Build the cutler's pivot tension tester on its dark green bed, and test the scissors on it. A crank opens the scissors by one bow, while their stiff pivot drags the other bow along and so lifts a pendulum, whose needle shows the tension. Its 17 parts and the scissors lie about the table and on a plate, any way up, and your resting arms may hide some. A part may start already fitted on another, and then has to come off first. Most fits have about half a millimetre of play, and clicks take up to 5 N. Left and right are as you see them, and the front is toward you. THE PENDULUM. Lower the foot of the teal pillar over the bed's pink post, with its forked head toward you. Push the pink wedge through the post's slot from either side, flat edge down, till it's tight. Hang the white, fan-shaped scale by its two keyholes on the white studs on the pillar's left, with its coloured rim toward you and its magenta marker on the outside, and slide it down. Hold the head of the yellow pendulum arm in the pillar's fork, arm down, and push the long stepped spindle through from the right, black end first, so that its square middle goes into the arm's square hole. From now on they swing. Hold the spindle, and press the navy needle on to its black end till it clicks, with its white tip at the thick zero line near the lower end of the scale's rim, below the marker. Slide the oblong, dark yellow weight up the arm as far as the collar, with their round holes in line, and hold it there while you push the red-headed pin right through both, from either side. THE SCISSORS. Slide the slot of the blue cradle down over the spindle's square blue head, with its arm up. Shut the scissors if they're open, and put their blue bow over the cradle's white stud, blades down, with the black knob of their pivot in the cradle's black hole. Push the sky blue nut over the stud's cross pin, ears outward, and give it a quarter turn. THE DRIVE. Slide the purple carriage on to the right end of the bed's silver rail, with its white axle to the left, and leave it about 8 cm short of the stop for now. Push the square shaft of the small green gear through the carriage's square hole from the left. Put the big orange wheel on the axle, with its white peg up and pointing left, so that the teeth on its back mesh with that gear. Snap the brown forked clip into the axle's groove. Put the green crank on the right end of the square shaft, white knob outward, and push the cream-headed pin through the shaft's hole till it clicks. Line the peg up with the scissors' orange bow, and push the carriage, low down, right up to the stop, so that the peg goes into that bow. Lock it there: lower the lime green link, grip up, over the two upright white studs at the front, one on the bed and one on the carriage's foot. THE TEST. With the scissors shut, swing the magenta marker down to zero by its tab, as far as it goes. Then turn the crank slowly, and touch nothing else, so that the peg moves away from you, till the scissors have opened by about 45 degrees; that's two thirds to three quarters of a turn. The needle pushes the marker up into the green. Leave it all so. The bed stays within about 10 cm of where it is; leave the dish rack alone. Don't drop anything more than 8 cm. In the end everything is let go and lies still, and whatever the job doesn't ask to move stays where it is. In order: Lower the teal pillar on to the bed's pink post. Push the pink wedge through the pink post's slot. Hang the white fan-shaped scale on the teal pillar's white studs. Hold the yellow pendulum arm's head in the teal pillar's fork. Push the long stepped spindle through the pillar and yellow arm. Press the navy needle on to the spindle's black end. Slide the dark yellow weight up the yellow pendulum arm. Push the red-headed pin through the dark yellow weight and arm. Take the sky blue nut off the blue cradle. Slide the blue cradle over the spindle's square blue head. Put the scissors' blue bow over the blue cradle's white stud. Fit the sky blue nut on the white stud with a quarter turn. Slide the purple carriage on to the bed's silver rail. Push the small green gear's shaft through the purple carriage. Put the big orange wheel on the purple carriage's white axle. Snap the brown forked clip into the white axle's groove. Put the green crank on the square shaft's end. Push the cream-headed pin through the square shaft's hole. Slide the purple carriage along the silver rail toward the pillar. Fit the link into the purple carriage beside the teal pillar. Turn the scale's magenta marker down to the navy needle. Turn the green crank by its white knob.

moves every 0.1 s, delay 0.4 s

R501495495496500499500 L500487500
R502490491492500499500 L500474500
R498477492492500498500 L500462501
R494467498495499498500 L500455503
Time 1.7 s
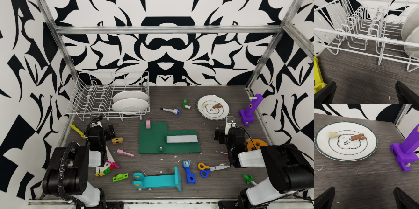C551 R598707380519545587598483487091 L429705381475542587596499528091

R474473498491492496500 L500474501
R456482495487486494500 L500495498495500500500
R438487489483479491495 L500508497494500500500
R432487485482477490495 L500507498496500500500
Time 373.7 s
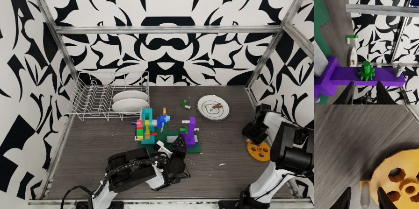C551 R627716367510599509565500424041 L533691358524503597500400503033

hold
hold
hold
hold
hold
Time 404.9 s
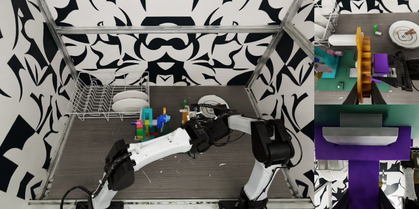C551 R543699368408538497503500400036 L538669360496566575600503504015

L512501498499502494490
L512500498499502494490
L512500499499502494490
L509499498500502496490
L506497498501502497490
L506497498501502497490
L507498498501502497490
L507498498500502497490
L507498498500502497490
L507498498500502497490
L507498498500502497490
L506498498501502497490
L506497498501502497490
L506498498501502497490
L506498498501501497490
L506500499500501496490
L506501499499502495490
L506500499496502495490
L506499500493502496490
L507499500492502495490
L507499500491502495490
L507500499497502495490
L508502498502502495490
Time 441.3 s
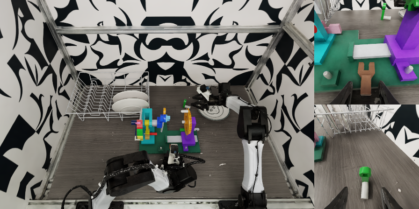C551 R556704425411536528529500596050 L524715350504537593600500496039

L498506500
L497506500
L497504500
L498502500
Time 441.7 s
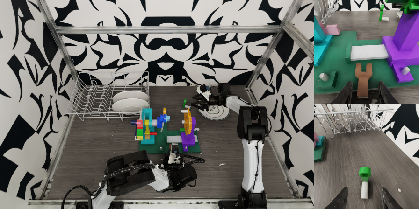C551 R556704425411536528529500596050 L525715351505537593600499495039

hold
hold
hold
hold
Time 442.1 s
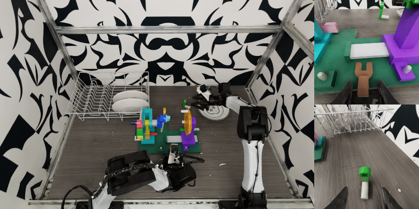C551 R556704425411536528529500596050 L525716351506538592600499494039

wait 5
L499501500500499501468
L499501500500499501468
L500501500500500501483
L501501499499500501492
L501501499500500501492
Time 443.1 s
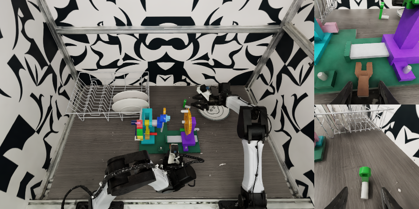C551 R556704425411536528529500596050 L525716351506538592600499495023

L501500500500500501492
L501500500
hold
hold
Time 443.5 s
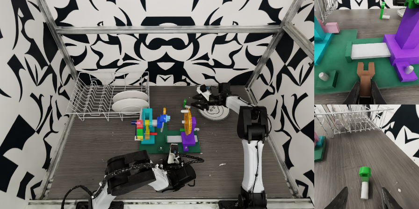C551 R556704425411536528529500596050 L525716351505538592600499495015

hold
hold
L497493491500499500490
L494485482500498501490
L500472482501498490490
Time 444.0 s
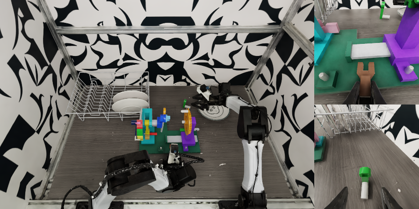C551 R556704425411536528529500596050 L525716351505538592600500495015

L508460484502499479490
L512447493505497461490
L512439499506496449490
L511439501506496443490
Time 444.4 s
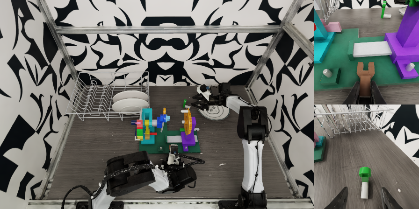C551 R556704425411536528529500596050 L524716348504539592600501496015

L513439502506497442490
L512443502505498444490
L511446502505499447490
L510448502505500449490
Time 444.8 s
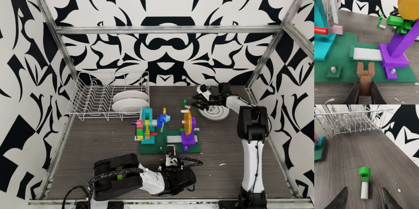C551 R556704425411536528529500596050 L525704345513534593595469498015

L509449502504500450490
L507450502503500451490
L506450503503500452490
L505452503502501453490
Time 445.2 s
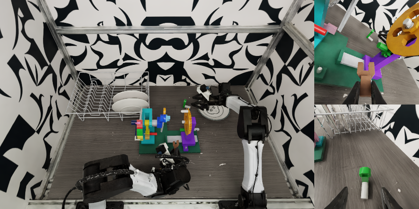C551 R556704425411536528529500596050 L527696345523525594577436498015

L505454502501502454490
L505458503499503457490
L505461503498503460490
L507463507498503468490
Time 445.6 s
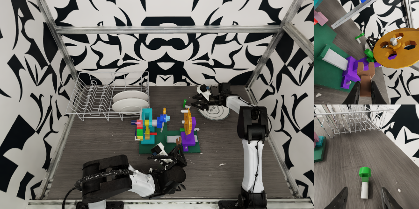C551 R556704425411536528529500596050 L529688346529515594549413498015

L509462509499503474490
L512462515501502480490
L514464519502501484490
L511470515503501488490
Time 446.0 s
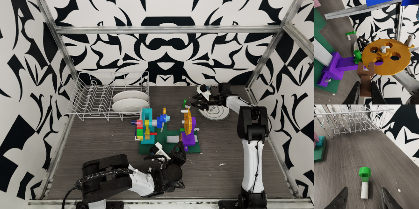C551 R556704425411536528529500596050 L531683347533508594520402501015

L507478508503501491490
L504485502502502493490
L503485500502502493490
L503483500502501493490
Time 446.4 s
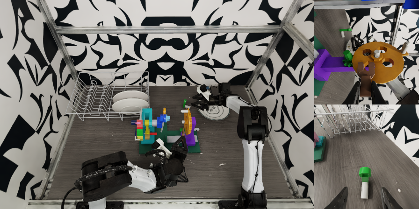C551 R556704425411536528529500596050 L533678351534505594507400503015

L502483501502501493490
L502483501502501493490
L501484501502501494490
L500486501502500495490
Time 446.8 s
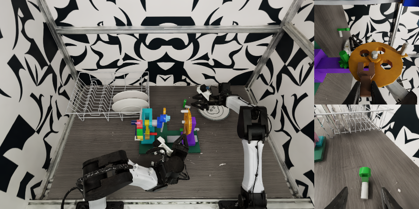C551 R556704425411536528529500596050 L534678352534505594506400503015

L499488500502500496490
L499491500501500497490
L499494500
hold
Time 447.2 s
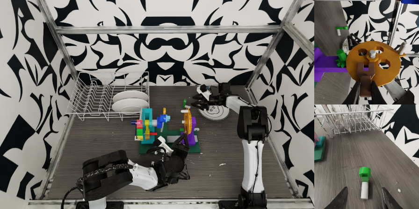C551 R556704425411536528529500596050 L535676353535504594504400502015

hold
L500503500
L500503500
L500503500
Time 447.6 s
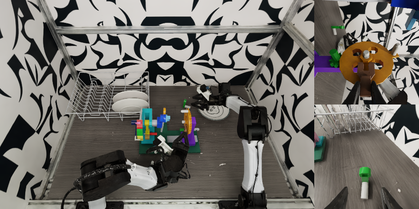C551 R556704425411536528529500596050 L535673353535501594500400501015

L500503500
L500503500
L500503500
L500503500
L500502500
L500503500
L500502500
L500502500
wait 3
L500501502
L499500503
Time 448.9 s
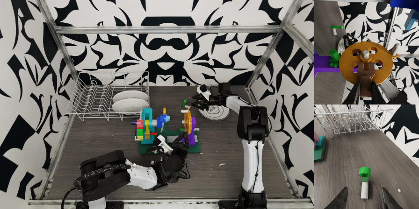C551 R556704425411536528529500596051 L535673353535501594500400501015

L499500506
L500500507
L501500506
L502500504
L503500501
L503500500
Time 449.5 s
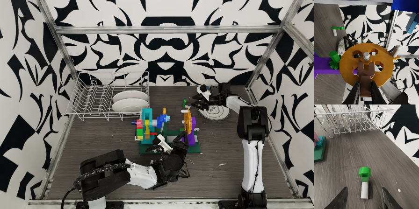C551 R556704425411536528529500596051 L534673354535501594500400501015

L502500500
L502500500
L502501500
L502501500
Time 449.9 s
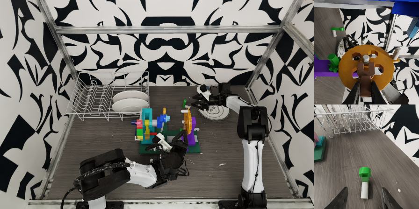C551 R556704425411536528529500596051 L534673355535501594500400501015

L501502500
L501502500
L500502500
hold
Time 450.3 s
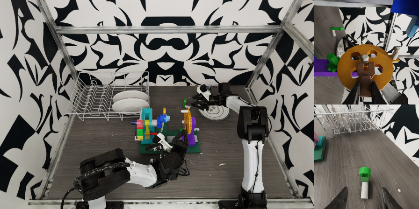C551 R556704425411536528529500596051 L534673355535501594500400501015

hold
hold
L500501501500500501490
L500502503
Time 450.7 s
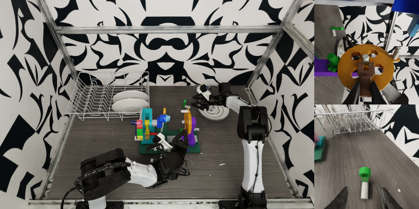C551 R556704425411536528529500596051 L534673355535501594500400501015

L500502506
L500501508
L500499508
L500498508
L500499509
L500500508
L500500508
L499501510
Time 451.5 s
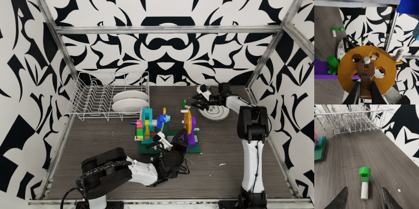C551 R556704425411536528529500596051 L534674357535502594500400501015

L499501510
L497500509501499501490
L495500508501497501490
L494500507501497501490
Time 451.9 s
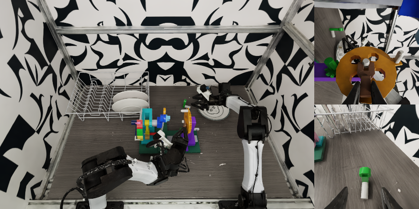C551 R556704425411536528529500596051 L535673359535501593500400501015

L492499508501496501490
L490499509500495501490
L489499510500494501490
L487499511501493501490
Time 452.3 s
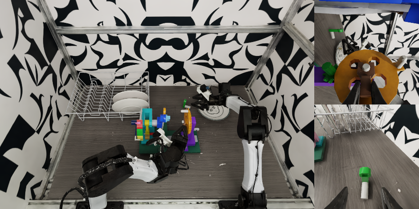C551 R556704425411536528529500596051 L534673361535501593500400501015

L485499513501492501490
L484499514501491501490
L482499516501490501490
L480498518501489501490
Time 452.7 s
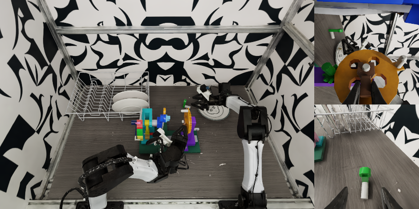C551 R556704425411536528529500596051 L534673361536501593500400501015

L479498518501488501490
L477498520501487501490
L474498522501486501490
L474498523501486500490
L500500500500500500490
hold
hold
L498500502
L498500502500499500519
L498500502500499500519
L498500502500499500515
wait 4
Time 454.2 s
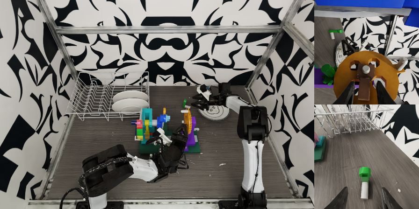C551 R556704425411536528529500596051 L534673362535501594500400501032

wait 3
R501500500499502501500 L497500488
R502500499499503501500 L493500478
R502499500500503501500 L488500469
R502495503 L485497463
R502492505503502500500 L486490475501499497500
R502492505503501500500 L488489487501498497500
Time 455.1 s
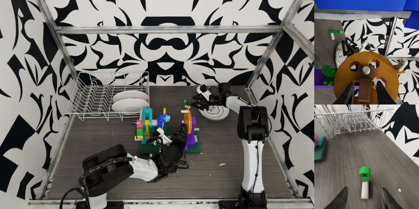C551 R556705424411536528530502595051 L534674361535502594501400502033

R502494504 L490492496501498497500
R502495503 L491494498501498498500
R502497503 L491495498
R502497502 L492495497
